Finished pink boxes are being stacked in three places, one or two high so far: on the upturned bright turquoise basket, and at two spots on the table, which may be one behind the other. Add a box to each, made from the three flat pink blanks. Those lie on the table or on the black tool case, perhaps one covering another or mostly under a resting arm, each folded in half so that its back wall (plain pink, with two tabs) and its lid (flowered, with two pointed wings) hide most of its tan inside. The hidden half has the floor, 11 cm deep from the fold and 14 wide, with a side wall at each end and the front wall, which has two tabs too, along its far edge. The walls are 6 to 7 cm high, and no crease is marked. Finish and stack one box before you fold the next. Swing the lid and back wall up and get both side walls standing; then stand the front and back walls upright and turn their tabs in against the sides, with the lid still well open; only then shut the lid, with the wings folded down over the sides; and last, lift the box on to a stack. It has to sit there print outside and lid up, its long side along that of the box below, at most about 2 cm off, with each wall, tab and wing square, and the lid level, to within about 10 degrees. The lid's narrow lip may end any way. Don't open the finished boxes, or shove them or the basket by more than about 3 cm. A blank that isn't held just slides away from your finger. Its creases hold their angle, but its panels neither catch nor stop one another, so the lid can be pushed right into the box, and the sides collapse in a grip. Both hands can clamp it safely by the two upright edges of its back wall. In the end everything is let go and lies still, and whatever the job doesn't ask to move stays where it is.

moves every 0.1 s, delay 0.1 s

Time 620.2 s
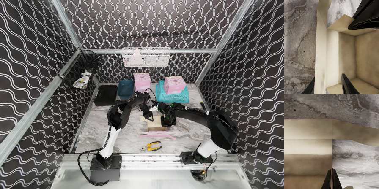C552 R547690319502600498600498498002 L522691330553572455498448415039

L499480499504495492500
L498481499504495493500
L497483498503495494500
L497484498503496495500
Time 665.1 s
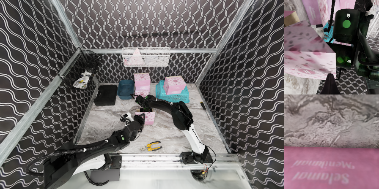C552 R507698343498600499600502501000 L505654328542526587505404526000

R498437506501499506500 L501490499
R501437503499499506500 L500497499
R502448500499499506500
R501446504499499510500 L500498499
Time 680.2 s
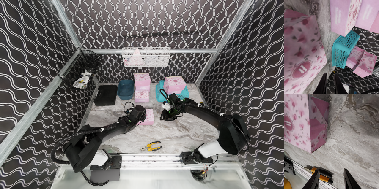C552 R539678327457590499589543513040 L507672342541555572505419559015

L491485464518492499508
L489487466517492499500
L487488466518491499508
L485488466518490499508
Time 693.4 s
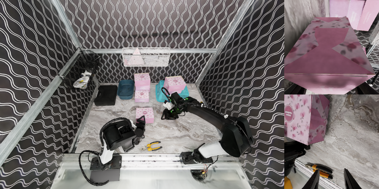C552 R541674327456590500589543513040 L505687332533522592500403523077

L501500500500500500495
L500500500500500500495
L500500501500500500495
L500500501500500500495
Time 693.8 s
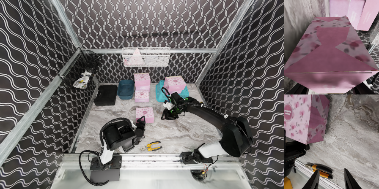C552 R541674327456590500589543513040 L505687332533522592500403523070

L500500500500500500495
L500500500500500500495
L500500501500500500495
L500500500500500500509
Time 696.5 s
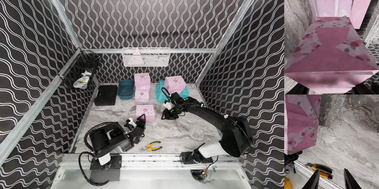C552 R541674327457590500589543513040 L505678333533518593501402519069

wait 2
L500497501
L500494500501500500500
L501489504503500500500
L501486506504500500500
L500483513505499501500
L500479518506500501500
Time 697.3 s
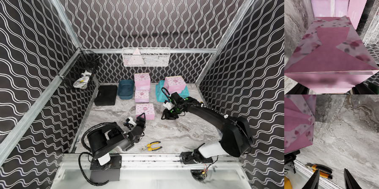C552 R541674327457590500589543513040 L505674335532515594500401516069

L500478524507501501500
L501479528507502502500
L502485531506503502500
L504488533506503502500
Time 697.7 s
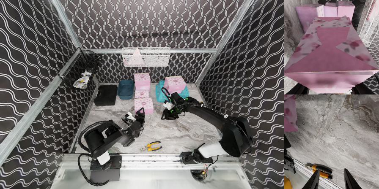C552 R541674327457590500589543513040 L503667343528508596499400509069

L504498535505504502500
L504506536504504503500
L504509536504505502500
L504508534503505501500
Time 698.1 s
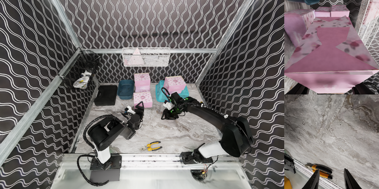C552 R541674327457590500589543513040 L501665356526504597501400504069

L507504522503505500500
L507504519502505500500
L507505517502505500500
L505507519501504500500
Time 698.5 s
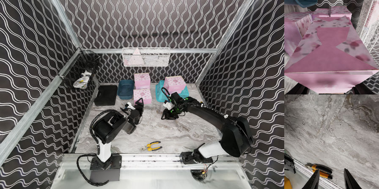C552 R541674327457590500589543513040 L501666365526502596501400502069

L504507512500504500500
L505508509500504500500
L506509508499504500500
L505511510499504501500
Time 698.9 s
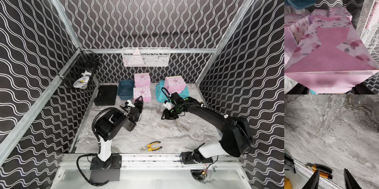C552 R541674327457590500589543513040 L500665369526501596500400501069

L504512509499504501500
L505513507498504501500
L505514506498503501500
L505515506498503501500
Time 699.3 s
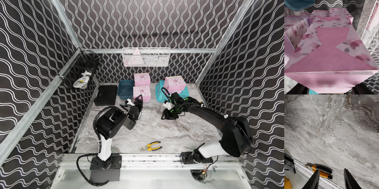C552 R541674327457590500589543513040 L499666372527500596500400500069

L504515506499503501500
L504515504498503501500
L505511502499503501500
L506508500500503500500
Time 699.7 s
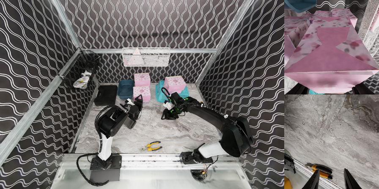C552 R541674327457590500589543513040 L499668374527501596501400501069

L506508500500503500500
L506508500499503500500
L506508500499503500500
L505506499
L504503499
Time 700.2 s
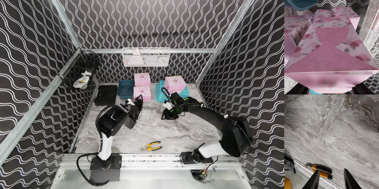C552 R541674327457590500589543513040 L500669374528502596502400502069

L502500499
L501498500
L501498500
hold
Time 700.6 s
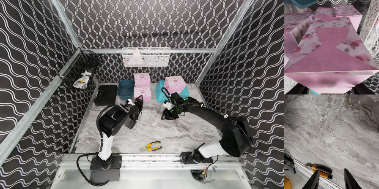C552 R541674327457590500589543513040 L500670374529502596502400502069

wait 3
L500502501
L499503503
L499505505
L499507506
L498507507500501500500
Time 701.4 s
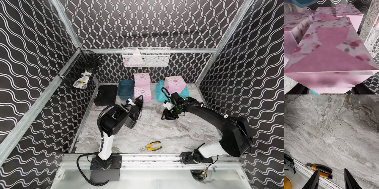C552 R541674327457590500589543513040 L501671375529502596501400502069

L497507508
L496505507
L497504506
L497504505
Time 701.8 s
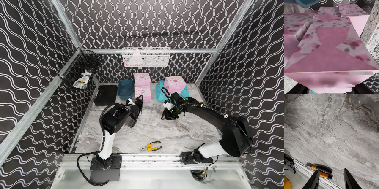C552 R541674327457590500589543513040 L501673377530503595502400502069

L497504504
L497504504
L497502503
L497500502
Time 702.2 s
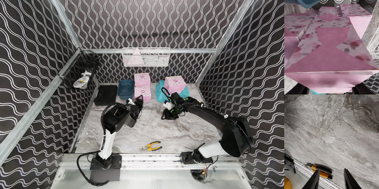C552 R541674327457590500589543513040 L501674378530502595501400502069

L497500501
L497500501
L497500501
hold
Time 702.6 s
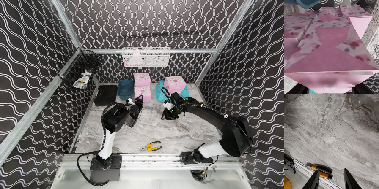C552 R541674327457590500589543513040 L500674378530502595501400502069

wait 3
L500501500
L500502500
L500503501
L499503502
L500503503
L500501504
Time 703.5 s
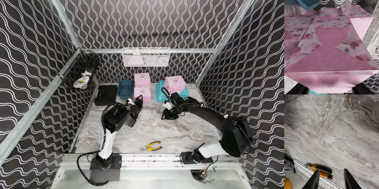C552 R541674327457590500589543513040 L500675379530503595501400502069

L500500505
L500500505
L500500506
L500500505
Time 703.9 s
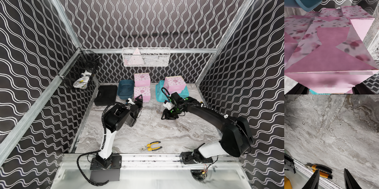C552 R541674327457590500589543513040 L500675380530502595501400502069

L501501505
L501502504
L501503504
L501504503
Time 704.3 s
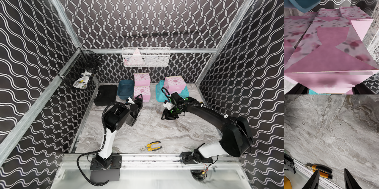C552 R541674327457590500589543513040 L500674381530501595501400501069

L500504502
L500505501
L500504501
L500504501
L500504501
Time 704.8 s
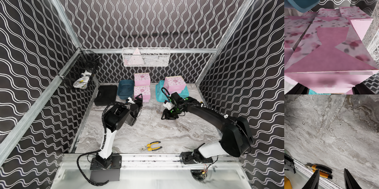C552 R541674327457590500589543513040 L500674382530501595501400501069

L500504501
L500503501
L500502500
hold
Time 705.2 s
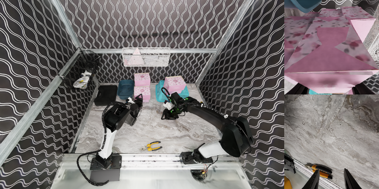C552 R541674327457590500589543513040 L500675382530502595501400502069

hold
hold
L500499500500500500514
hold
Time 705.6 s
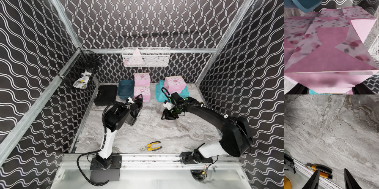C552 R541674327457590500589543513040 L500675382530502595501400502071

L500499500500500500496
L500499500500500500491
L500499500500500500495
hold
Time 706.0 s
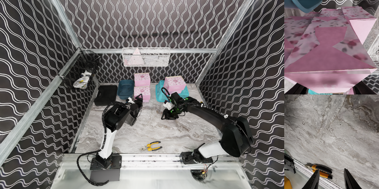C552 R541674327457590500589543513040 L500675382530502595501400502072

hold
hold
L500499500500500500506
L500499500500500500506
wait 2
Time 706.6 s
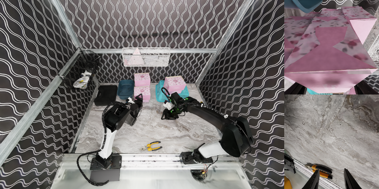C552 R541674327457590500589543513040 L500675382530503595501400502078

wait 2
L501499500500500500507
L500499500500500500507
hold
L500498500
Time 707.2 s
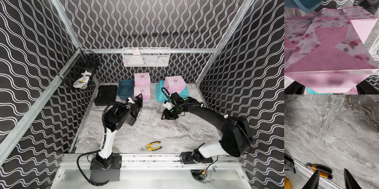C552 R541674327457590500589543513040 L500676382530503595502400503084

L500498500
L500498500
L500498500501500500509
L500498500501500500509
L500498500501500500505
L500498500
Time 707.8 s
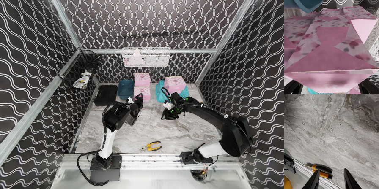C552 R541674327457590500589543513040 L500676382530503595502400503093

L500498500
L500498500
L500498500
L500498500
L500498500
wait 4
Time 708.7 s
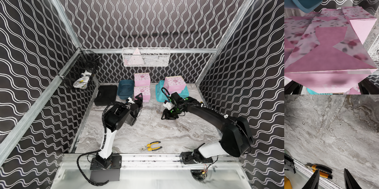C552 R541674327457590500589543513040 L500675382530503595501400502093

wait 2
L500501499
L500501498
L500501496
L499502494
L499502490
L498503486
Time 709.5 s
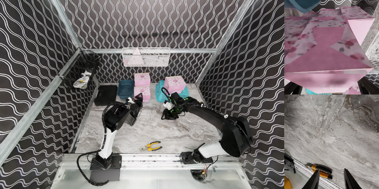C552 R541674327457590500589543513040 L500675382530501595501400501093

L497501481
L497497478
L498495476
L499495477
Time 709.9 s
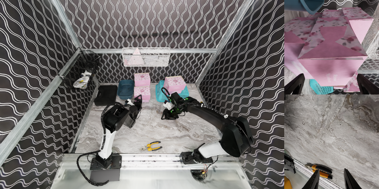C552 R541674327457590500589543513040 L498676377531503595502400503093

L497496480
L497497486
L498498488
L498500488
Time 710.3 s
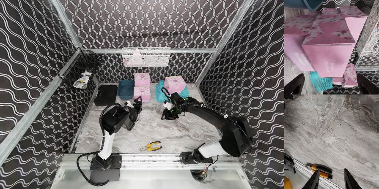C552 R541674327457590500589543513040 L498675372531502595502400502093

L498502486
L498502486
L498500487
L499499489
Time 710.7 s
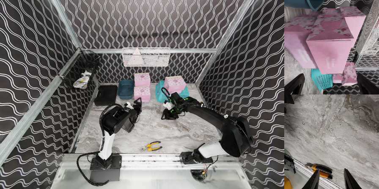C552 R541674327457590500589543513040 L498675369531502595502400502093

L499499492
L499500494
L498501495
L498502495
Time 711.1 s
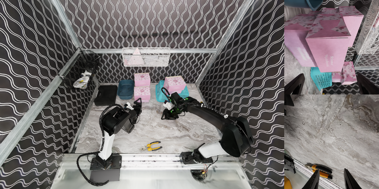C552 R541674327457590500589543513040 L498674368531501595501400501093

L498502495
L499501496
hold
hold
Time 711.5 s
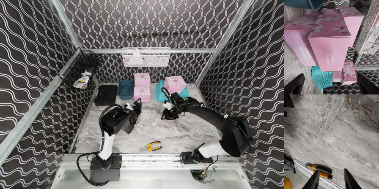C552 R541674327457590500589543513040 L497675367530502595502400502093

hold
hold
hold
hold
R508495497500500500513 L492500488495501499500
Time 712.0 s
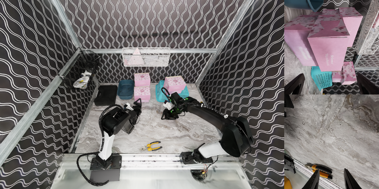C552 R541674327457590500589543513040 L497675367530502595502400502093

R516489495500500500513 L483499476492501499500
R517488493500500500507 L482498475491500499500
R519483493501499501514 L482495475490500498500
R518481492501497501514 L481499474487501498500
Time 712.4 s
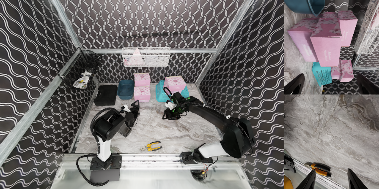C552 R545673326458591500590542510056 L493671360530505595502400505093

R516483493501497501508 L480504475486501499500
R516480494501496502514 L479502474485501499500
R515477495502496502514 L479505473483501500500
R514476497503496503507 L480508472482501500500
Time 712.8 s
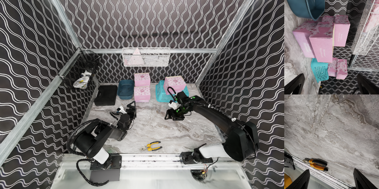C552 R551670325459591498591541509076 L486664351530510595499401511093

R511477497503496503514 L483507478483501501500
R508480497502496503514 L488512484483501502500
R505482499502496502508 L490516487482501503500
R504484499503497502500 L492514490484501502500
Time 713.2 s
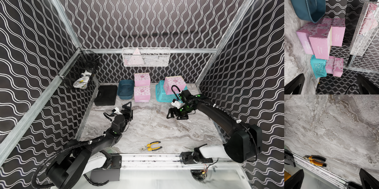C552 R555666325458591498590542510092 L480658345530516594498402518093

R503486499503497502500 L494510493487501501500
R502488499502497502500 L496505496489501500500
R502487500503497503500 L498502497491501500500
R501486501503498503500 L498499498493501499500
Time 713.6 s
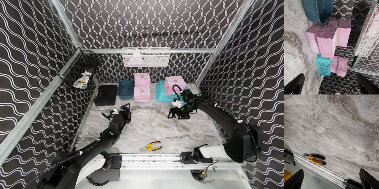C552 R556665324459591497590541510092 L478659342530525592500403526093

R501487501503498503500 L497498498494500499500
R500487501503498502500 L497497499494500499500
R500487501503497503500 L498497500494500499500
R499488501503498502500 L499498502495500499500
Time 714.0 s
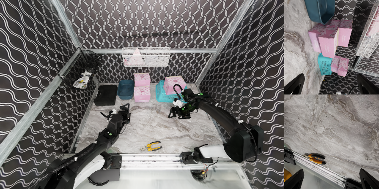C552 R557664325458591498590542510092 L477658340530528591501404529093

R499490500503498502500 L500500502496500498500
R498490500503498502500 L500501503497500498500
R498491500503498502500 L500500503497500498500
R498491500503498502500 L500499503
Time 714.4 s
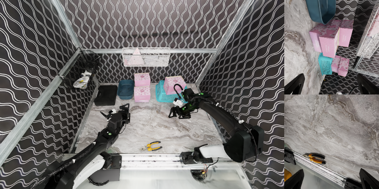C552 R558664325458591498590542510092 L476658340530530591501405531093

R498491500503498502500 L501499503
R498493500502498502500 L501499502
R499496500 L501502501
L500502501
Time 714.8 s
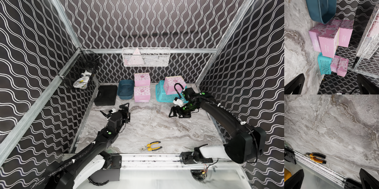C552 R557662325457590499589543513092 L477657341531531590500405532093

hold
hold
hold
hold
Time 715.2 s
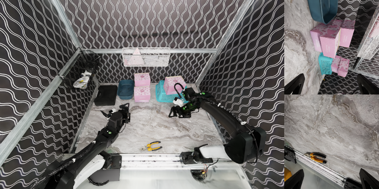C552 R557661325456590499589543514092 L477658341531532590500406533093

hold
hold
hold
hold
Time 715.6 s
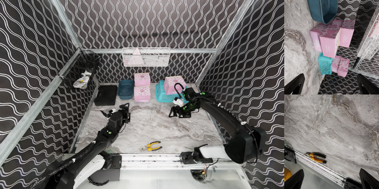C552 R557661325456590499589543514092 L477658341531532590500406533093

hold
hold
hold
hold
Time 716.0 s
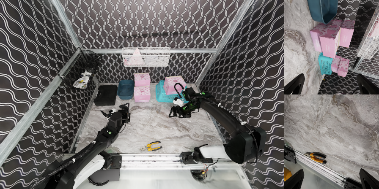C552 R557661325456590499589543514092 L477658341531532590500406533093

hold
hold
hold
hold
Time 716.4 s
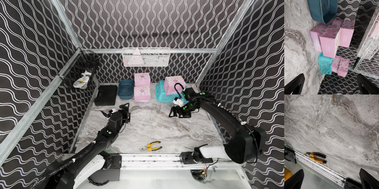C552 R557661325456590499589543514092 L477658341531532590500406533093

done
